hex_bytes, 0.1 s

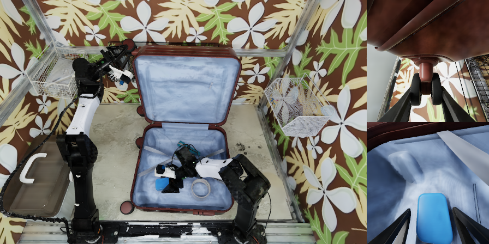R -83 858 307, -76 62 -20, -14 15 98, 73. L -229 416 702, 80 -32 51, 0 85 52, 46. Camera 899, 1 79 62, 100 -1 0

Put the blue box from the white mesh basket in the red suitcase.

8AB7B37408107E681D316800800800800800800937
